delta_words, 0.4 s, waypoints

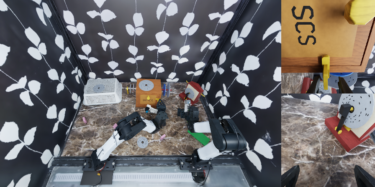R 370 787 498, 12 48 87, 99 -14 -5, 95. L 160 720 519, 4 -2 100, -2 -100 -2, 30. Camera 856, 1 77 64, 100 -1 0

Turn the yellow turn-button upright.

L left 1 down 3 away 6 cw 1 tipleft 1 close 1
